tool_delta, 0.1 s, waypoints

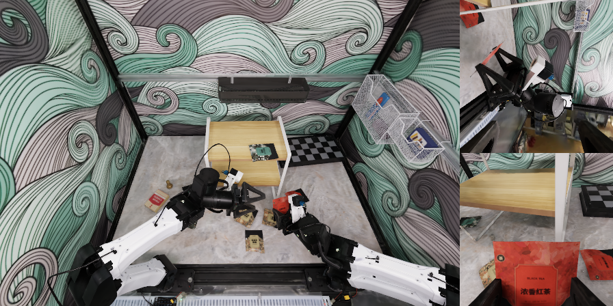R 204 746 349, -36 38 85, 93 11 34, 67. L 85 609 307, 97 25 4, 25 -97 -2, 84. Camera 890, 0 76 64, 100 0 0

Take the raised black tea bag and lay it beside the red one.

R483534496498470508494 L506535477513502540501
